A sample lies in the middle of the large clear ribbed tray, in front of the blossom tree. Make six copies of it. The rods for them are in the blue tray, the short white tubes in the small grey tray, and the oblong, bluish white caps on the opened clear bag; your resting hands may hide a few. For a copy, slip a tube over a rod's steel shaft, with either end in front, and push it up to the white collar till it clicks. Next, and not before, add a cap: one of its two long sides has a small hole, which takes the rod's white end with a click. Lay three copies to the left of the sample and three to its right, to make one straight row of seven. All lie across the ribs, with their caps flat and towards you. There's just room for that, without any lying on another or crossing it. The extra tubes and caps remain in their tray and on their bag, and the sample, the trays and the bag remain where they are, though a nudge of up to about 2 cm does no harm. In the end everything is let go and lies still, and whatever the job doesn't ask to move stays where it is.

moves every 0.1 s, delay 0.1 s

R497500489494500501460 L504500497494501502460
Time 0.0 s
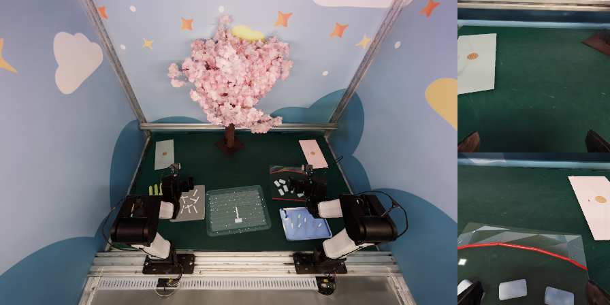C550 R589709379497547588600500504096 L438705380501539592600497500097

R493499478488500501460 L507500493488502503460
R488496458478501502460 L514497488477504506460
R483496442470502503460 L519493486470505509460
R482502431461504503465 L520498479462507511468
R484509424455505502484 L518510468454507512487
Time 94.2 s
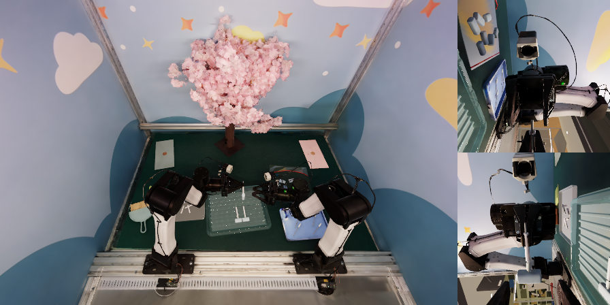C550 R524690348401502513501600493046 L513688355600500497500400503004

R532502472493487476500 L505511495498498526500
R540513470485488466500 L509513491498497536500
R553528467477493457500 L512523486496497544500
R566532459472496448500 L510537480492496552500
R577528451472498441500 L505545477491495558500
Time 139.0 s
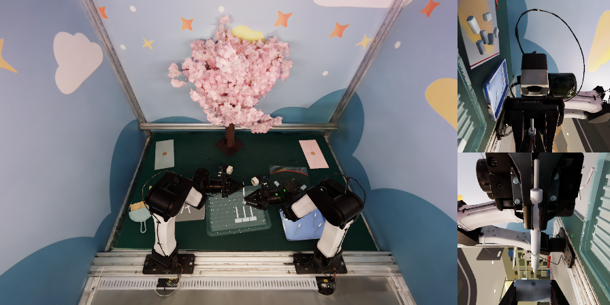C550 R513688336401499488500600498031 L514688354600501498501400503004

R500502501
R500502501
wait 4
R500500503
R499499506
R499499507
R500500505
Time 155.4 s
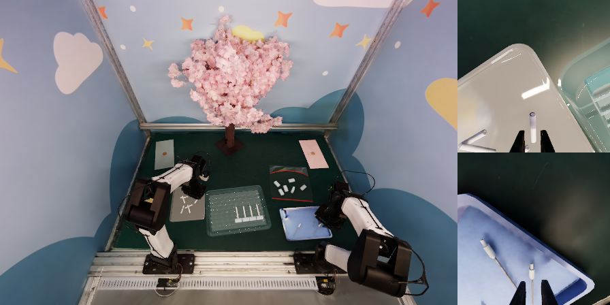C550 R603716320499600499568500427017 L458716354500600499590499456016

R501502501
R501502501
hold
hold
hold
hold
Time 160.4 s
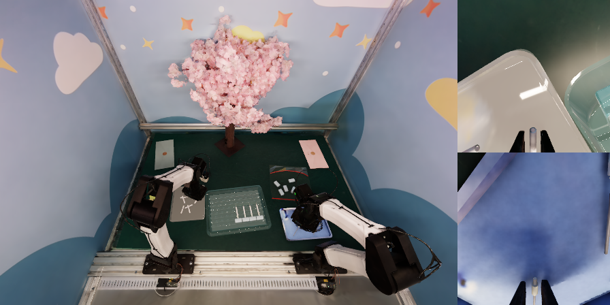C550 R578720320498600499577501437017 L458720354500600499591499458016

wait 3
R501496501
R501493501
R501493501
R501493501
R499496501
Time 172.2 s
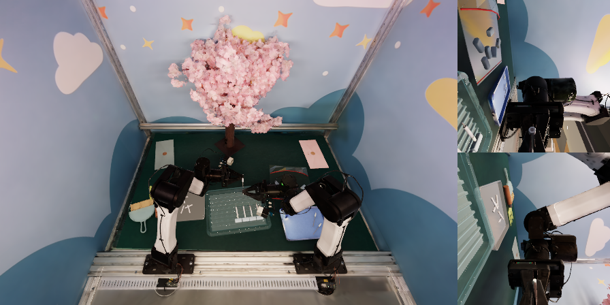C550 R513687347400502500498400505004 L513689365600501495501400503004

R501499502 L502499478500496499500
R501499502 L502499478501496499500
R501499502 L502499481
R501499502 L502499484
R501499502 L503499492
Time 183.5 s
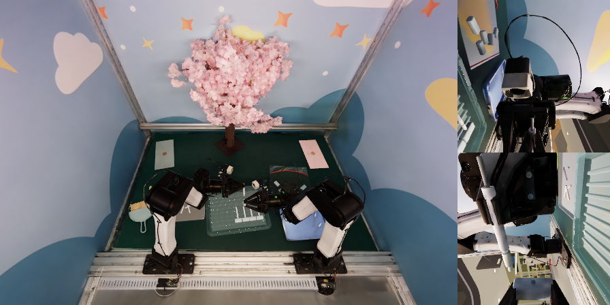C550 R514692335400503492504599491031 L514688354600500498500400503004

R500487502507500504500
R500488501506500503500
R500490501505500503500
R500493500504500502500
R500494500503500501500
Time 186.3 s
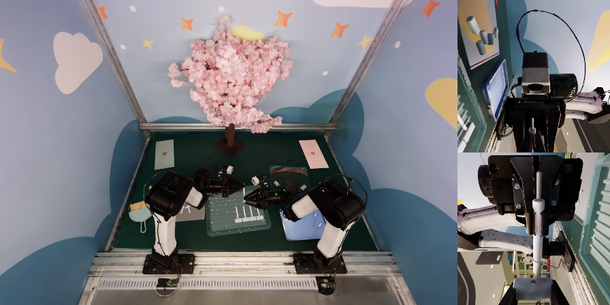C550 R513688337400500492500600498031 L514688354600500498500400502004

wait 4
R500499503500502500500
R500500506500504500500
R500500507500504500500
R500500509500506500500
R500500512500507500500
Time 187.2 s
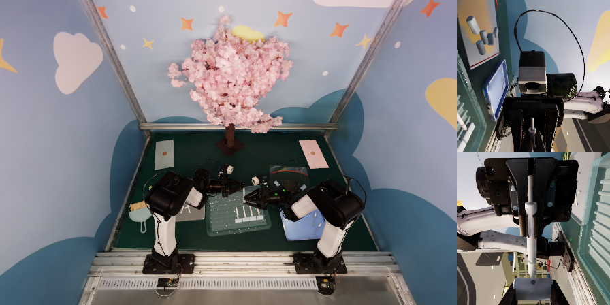C550 R513689338400500492501600497031 L514688354600500498500400502004

R500500514500509500500
R500500512500508500500
R500500510500506500500
R500500509500506500500
R500500508500505500500
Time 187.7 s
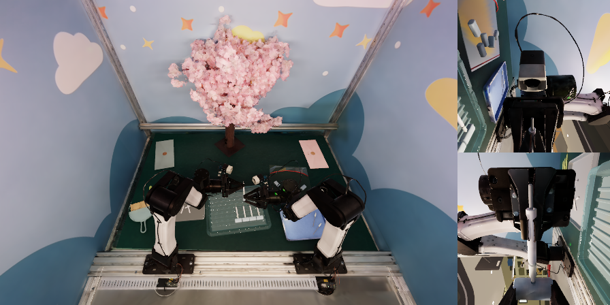C550 R513689339400500496501600497031 L514688355600500500500400502004

R500500508500505500500
R500500508500505500500
R500500507500505500500
R500500506500504500500
R500500504
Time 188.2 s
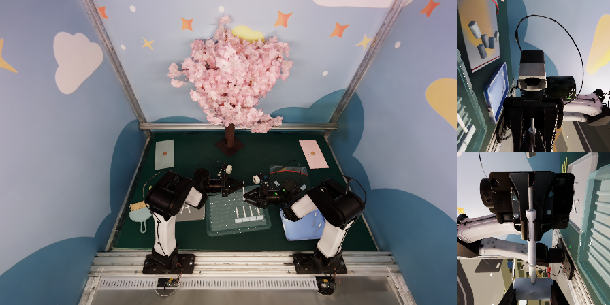C550 R513689340400501498501600497031 L513688355600500501500400502004

R500500503 L501500498
R500500502 L501500498
R500500502 L501500498
L501501497
L501501497
L501501497
L501501497
R500500502 L501501495499504500500
R500500502 L500501492499505500500
R500500502 L500501492499505500500
R500500502 L500501492499505501500
R501500502 L500501493499504501500
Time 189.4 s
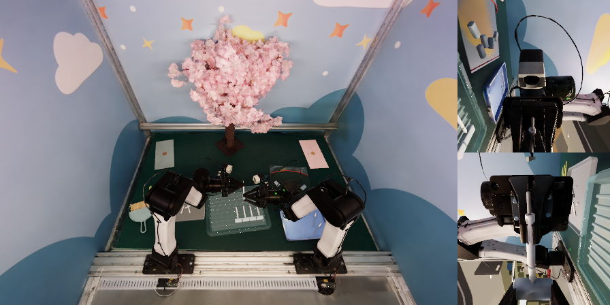C550 R513689341400500500500600497031 L513688355600500500500400502004

L500502494499504500500
L500501494499503500500
L500501494500503500500
L500501494500503500500
L500501495500503500500
L500501495500503500500
L500501495
L500501495
L500501496
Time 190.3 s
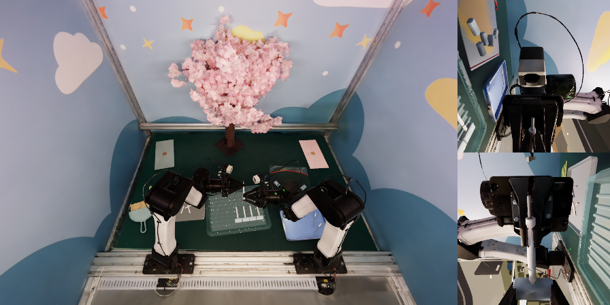C550 R513689341400500499501600497031 L513688355600500499500400502004

L500501496
R500500502 L500501497
R500500503 L500501497
R500500503 L500501498
R500500503 L500501498
R500500503 L500501498
R500500502 L500501498
R500500503 L500502498
R500500503 L500501498
R500500503 L500501498
R501500503 L500502495499503501500
R500500504500503500500 L500502492499505501500
R500500504 L500502493499504501500
R501500504 L500502493499504501500
R501500504 L500502493499504501500
R501500504 L500502493499504501500
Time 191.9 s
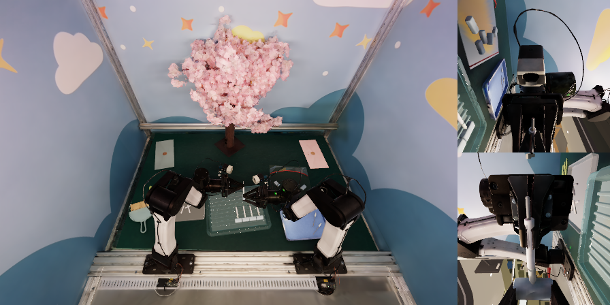C550 R513689340400500498501600497031 L513688354600500497500400502004

R501500504 L500502493499504501500
R500500504 L500502493499504501500
R501500504 L500502493499504501500
R501500504 L500502493499504501500
R501500504 L500502493499504501500
R500500504 L500502493499504501500
R500500504 L500502493499504501500
R501500504500503500500 L500502493499504501500
R501500504500503500500 L500502493499504501500
R502500504500503500516 L500502493499504501500
R503500504500503500516 L501502493499504501500
R513500502500502500511 L501502497
R517499486500494501500 L500501514499492500500
R529499476501490501500 L498500522499487500500
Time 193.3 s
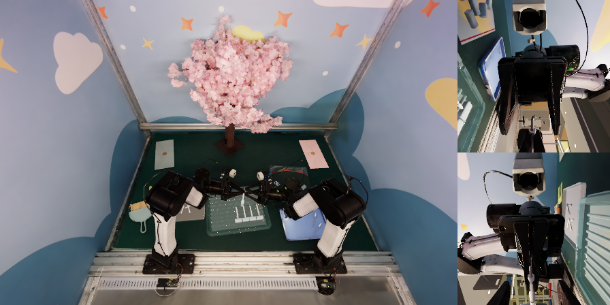C550 R517689349401501512501600496046 L514688347598500482500400502004

R539498469501487501500 L497500524499487500500
R538497463500484495500 L495503521499488507500
R532494460499482489500 L491505519499488514500
R535500457495481478500 L486510514499487527500
R524508456491480481500 L489512515500488524500
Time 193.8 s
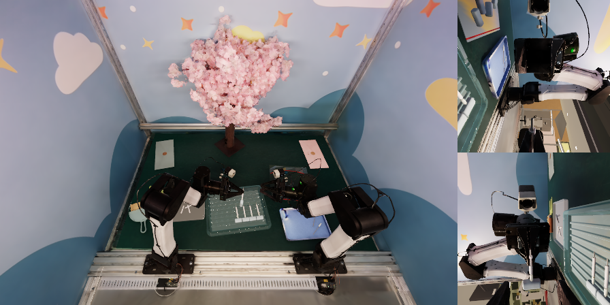C550 R533689352402507520506600495046 L513688347598504482504400503004

R540524454481483472500 L486526510497488534500
R558526448476487464500 L482540503494487544500
R574520443475489457500 L477545497494487552500
R587515440475492450500 L473546491496488558500
R595514434473493445500 L470546485497490561500
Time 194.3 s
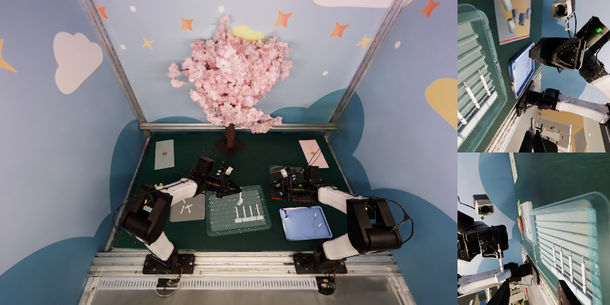C550 R547696354409538519536592487046 L510688347593536489536407504004

R598515428471495443500 L465548484497491562500
R596516426471496443500 L461547486498490562500
R583519430473498448500 L459544491500490562500
R565524442477500456500 L458543494502489562500
R549525459483502464500 L458542498502489559500
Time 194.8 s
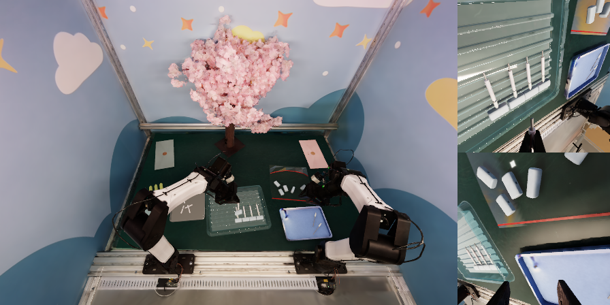C550 R586702342459591510583542464046 L508697339557581490582443506004

R541525473489505469500 L457538500503489555500
R526524481494505477500 L460529505505489546500
R515522488498505483500 L464521509506490538500
R501522495501503492500 L469519511506492529500
R491523499 L473521512506494522500
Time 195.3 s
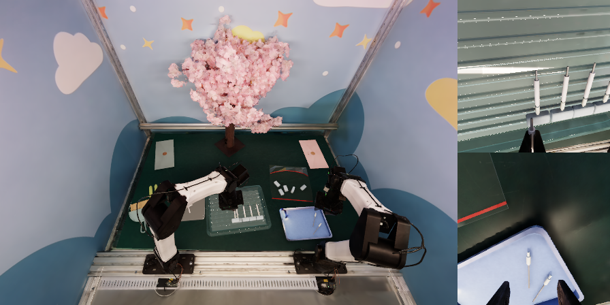C550 R604710333500600497590498456046 L504708335517598490598484510004

R484520501503500504500 L476519511506495517500
R481517501502499507500 L479517510506496514500
R479512501501498508500 L480514509506497513500
R478510499501498509500 L480512509505497513500
R477508497500498509500 L481510509505497513500
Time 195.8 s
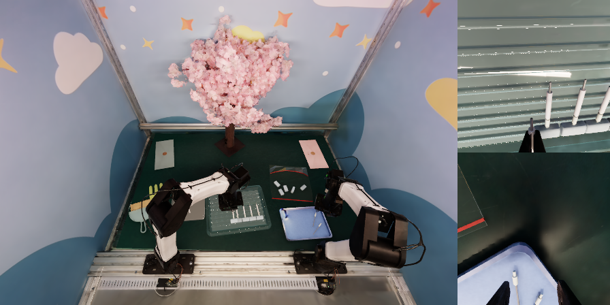C550 R607714333507600499588493454046 L502712336512599491599489512004

R476508496500498510500 L480510508505498513500
R476508495499498510500 L480510508505498513500
R476508495499498510500 L480510508505498513500
R478506496500498510500 L482509507505498512500
R482503499501499508500 L484506506504498510500
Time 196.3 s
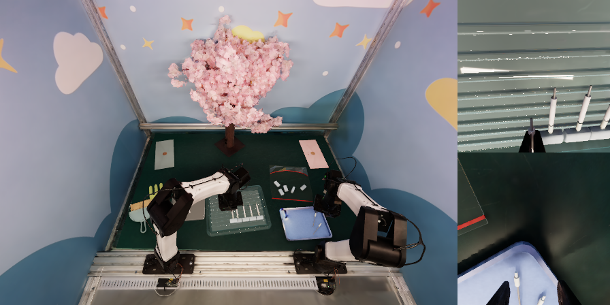C550 R605716333506600498589494455046 L501713337509599493599493513004

R487501501501500507500 L487502505504499508500
R491500502501500505500 L490500504503499506500
R496499501 L494500503502500504500
L497500501
hold
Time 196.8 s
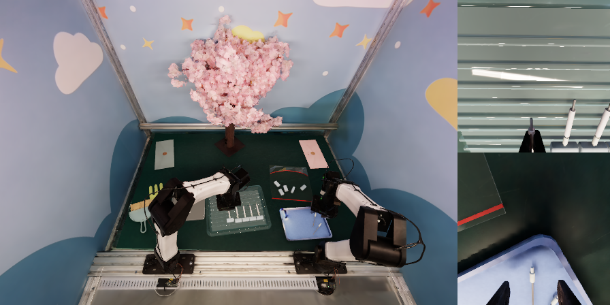C550 R601717332499600498589500455046 L497714338500600496599500515004

hold
L502499500
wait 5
L502499500
hold
R500499501500499499470 L504502501
R500499501501499499470 L506504502
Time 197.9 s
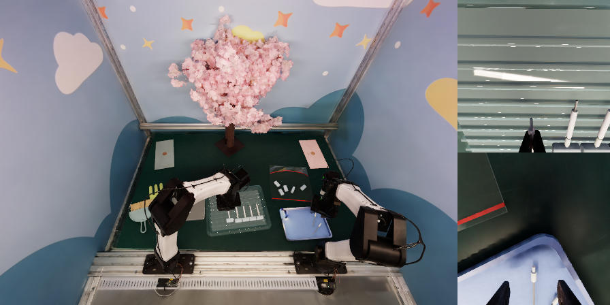C550 R601717332498600498589501455039 L497714338500600496599501514004

R500499501501500500484 L506506502
L506507503
L506506504501499497500
L505507504502499497500
L503509502
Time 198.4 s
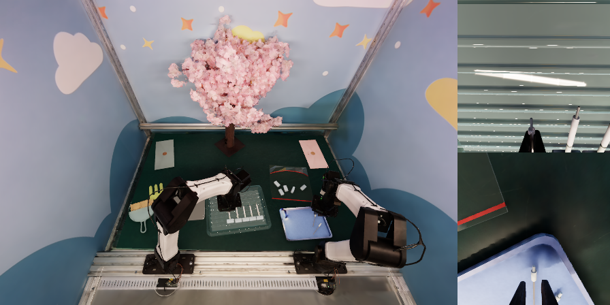C550 R601716332498600499589501455017 L498717338498600495599502514004

L501508501
L500507499
L500505500
L500504500
L499504499
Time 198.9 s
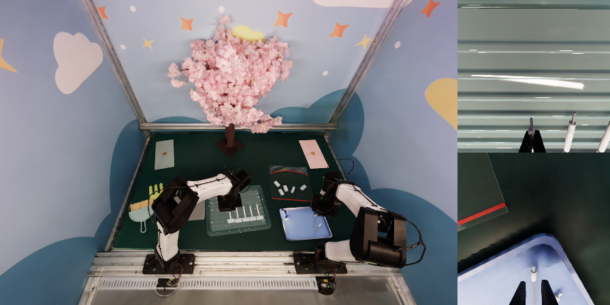C550 R601716332498600499589501455017 L499718338500600496599500514004

L499504499
L499503499
hold
hold
hold
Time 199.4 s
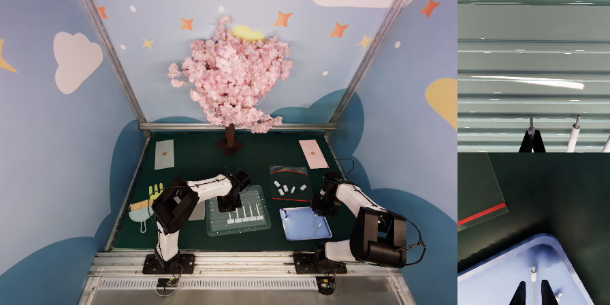C550 R601716332498600499589501455017 L498719338500600496599500514004

hold
hold
hold
L500500500500500500513
L500500500500500500513
L500499500500500500508
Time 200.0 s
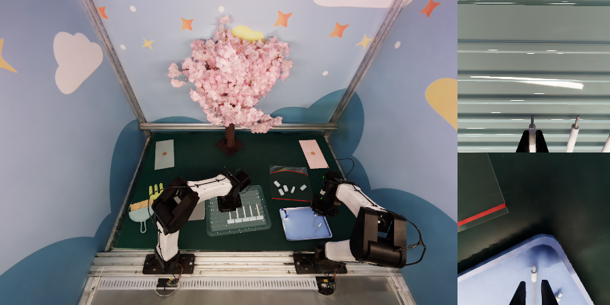C550 R601716333498600499589501455017 L498719338501600496599500514012

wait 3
L500492501
L500485501
L500472501
L501460503
L495455504502499499500
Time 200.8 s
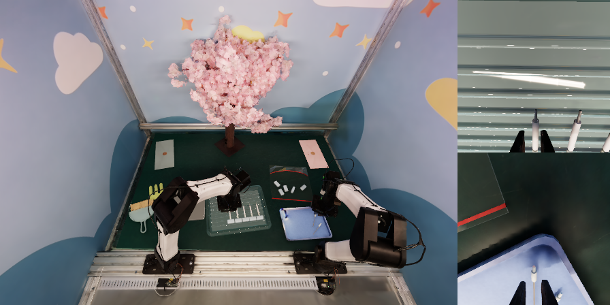C550 R601716333498600499589501455017 L498717338499600495599501514016

L486455503503497500500
L462463501505495501500
L441470504507492503500
L424481505509491504500
L420490505509492505500
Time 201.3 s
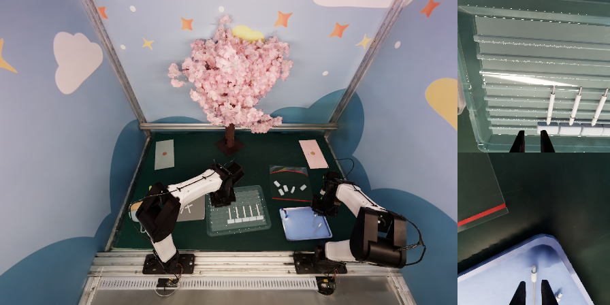C550 R601716333498600499589501455017 L488704339501600500598499522016

L423500505510494505500
L427505509511495504500
L436509511511497504500
L445510513512498503500
L463511513511501503500
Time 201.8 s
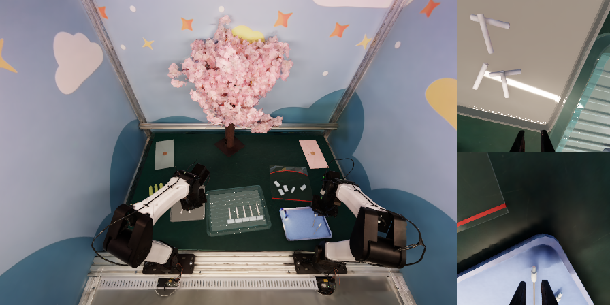C550 R601716333498600499589501455017 L457706338496600506593501537016

L474512513510502502500
L487513514508503502500
L494514514508503501500
L497511513507503501500
L498509511505502501500
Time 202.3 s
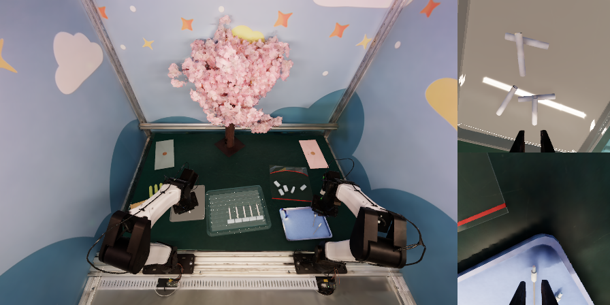C550 R601716333498600499589501455017 L449713339495599511593500538016

L497504510504501502500
L497501509504501502500
L497500507503501502500
L496500506503501502500
L496500505502501502500
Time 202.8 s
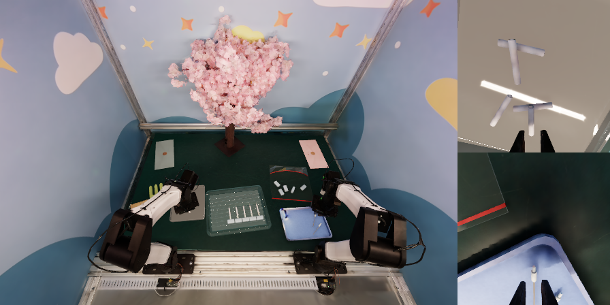C550 R601716333498600499589501455017 L450715340496599513593499537016

L496500505502501502500
L497499504
L497500503
L498500502
hold
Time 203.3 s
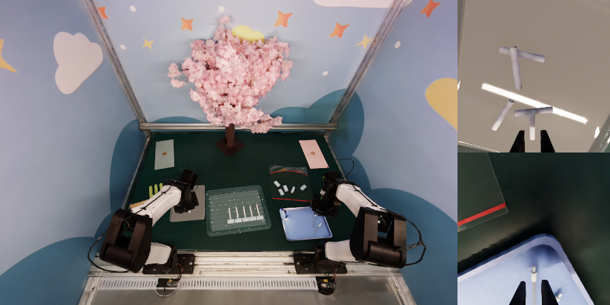C550 R601716333498600499589501455017 L449715341494599515593500537016

hold
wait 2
R500503501500499500500 L500503501
R500506502 L500506503
R500507502500498500500 L500508504
R501509502 L501508503
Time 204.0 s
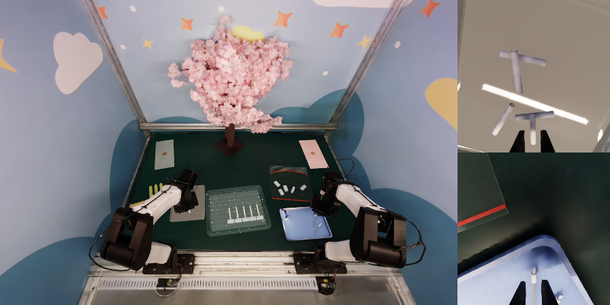C550 R601717333499600499589501455017 L448715342494599515593500537016

R501510501 L501508502
R500511500 L501507501
R500510499 L500506499
R500507500 L500503500
R500505500 L501501500
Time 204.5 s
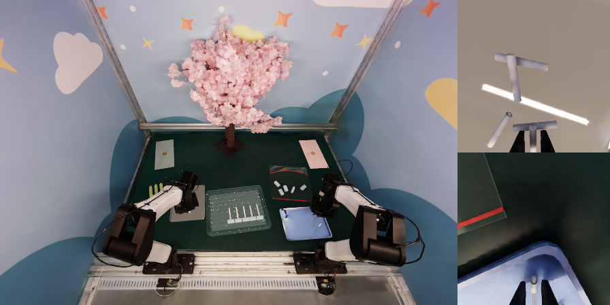C550 R601719333499600500590501456017 L448719342494599515593500537016

R500504500
R500504500
R500504499
R500503499
R500503499
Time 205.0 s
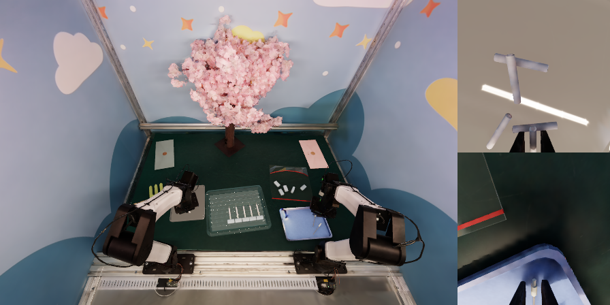C550 R601720333499600500590501457017 L448719342494599515593500537016

hold
hold
hold
hold
R500500499499500500488 L500500500500499500489
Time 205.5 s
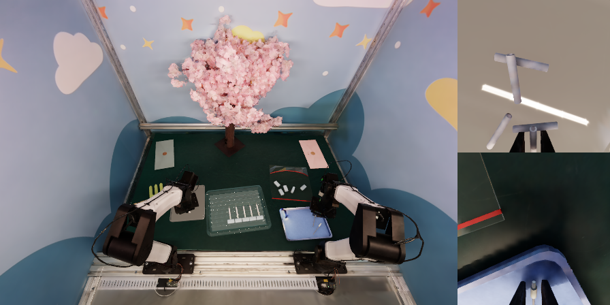C550 R601721333499600499590501457017 L448719342494599515593500537016

R499500498499500500488 L500500500500499500489
R499500498
R500500498
R500490498 L500490500
R500480498 L500480500
R495473499503492502500 L503474503500500496500
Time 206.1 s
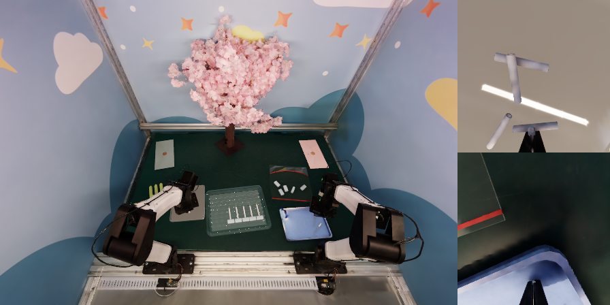C550 R601720332498600498590501457004 L448719342494599515593500537004

R492468504508484505500 L506470507501501491500
R478466508515470510500 L517470512500504484500
R464467510519459514500 L526471514498506478500
R453470512523451516500 L536472517497509474500
R447473513526447517500 L541476519497510472500
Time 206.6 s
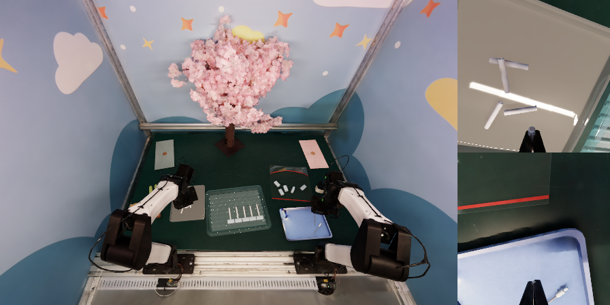C550 R597712333492599507597509478004 L451710345504599515592490537004

R444477512529446517500 L543480518497511471500
R443481511531447516500 L545481518498511470500
R443482512535447516500 L546480520499510469500
R443479515538448515500 L547478523501510469500
R444478517542450515500 L547477526503510468500
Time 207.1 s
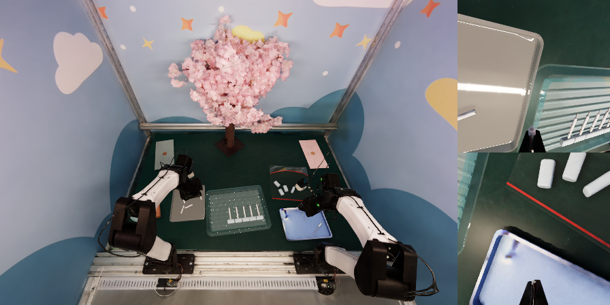C550 R577706336461589523583523550004 L465704353539592509587461530004

R443476518545451515500 L547476527504510468500
R444475517548453515500 L547476528505509467500
R444473517550454515500 L547475529506509467500
R444472517553456515500 L547474529507509467500
R444471518554458516500 L548473530508508467500
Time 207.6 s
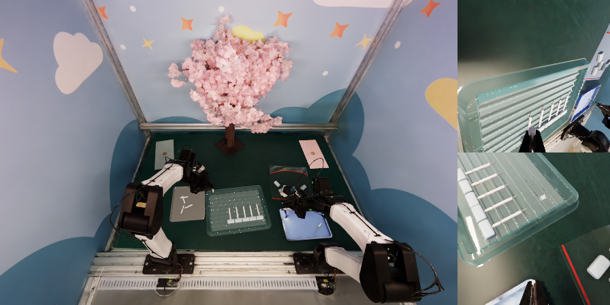C550 R557704340433568529538497593004 L479701361567574505571434524004

R445470517556460516500 L548472529508508466500
R446467517558462516500 L550471528509508466500
R447464515561464517500 L550470527509508465500
R447462514563466518500 L549469527510508465500
R448461511565469519500 L548470525510508465500
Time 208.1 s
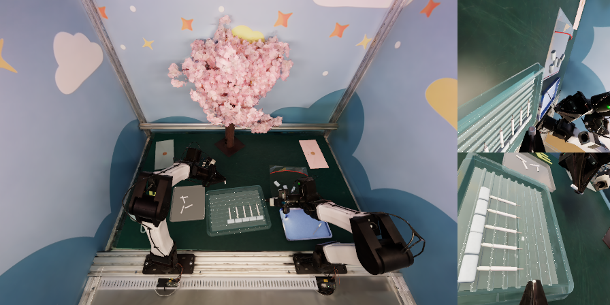C550 R538701344412541523497447585004 L494698370588547504545413517004

R449459510566471520500 L546472521510508466500
R455457507563475519500 L542473516510508469500
R460455507560478519500 L538471513511508471500
R468454506552483517500 L529469506512507476500
R475460503543487515500 L523471498512506479500
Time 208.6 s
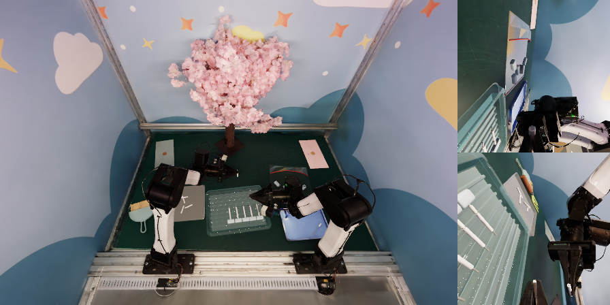C550 R521698347402517510489410541004 L508696378598518504518402513004

R483469499528492511500 L514474488510505485500
R487476498518495507500 L507479481509505490500
R490481499511497505500 L503484481507504494500
R492485500508498503500 L503487484507504496500
R494486501506499503500 L503486489507504497500
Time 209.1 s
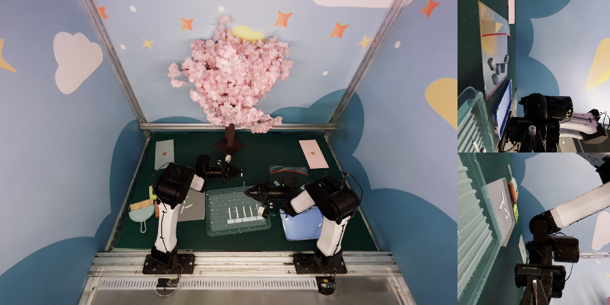C550 R514690347400504503496401509004 L513693375600503502503400509004

R496488502505499503500 L503485492508503497500
R497488503504499502500 L503485494507503497500
R497488503504500502500 L503485494507503498500
R497489503504500502500 L503485495507503498500
R498490501503500502500 L503486495507503498500
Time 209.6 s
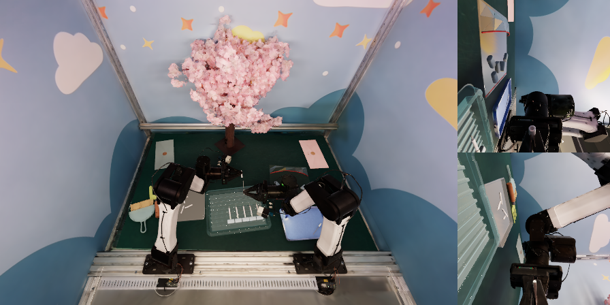C550 R514690348400504503497400507004 L513693374600502502502400509004

R498491501503500502500 L503487495507503498500
R499492500 L502490496506502498500
R499494500 L501494498504502499500
R500497500 L500497500
hold
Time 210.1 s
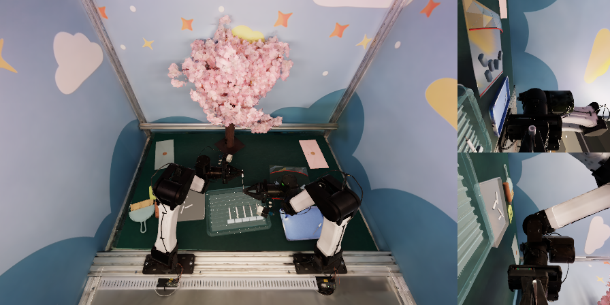C550 R513687348400502502498400504004 L514689373600500499500400504004

hold
L500499502
L500499502
L500499502
L500499502
L500499502
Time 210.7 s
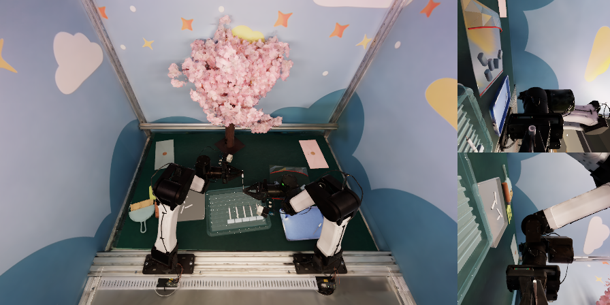C550 R513687348400501502499400504004 L514689373600500498500400503004

hold
hold
hold
hold
hold
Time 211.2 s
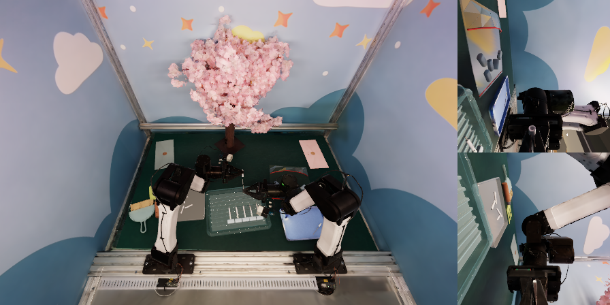C550 R513687348400501502499400504004 L514689373600500498500400503004

hold
L500500498
L500498495
L500499495
L500500492500501500500
L500505489499503500500
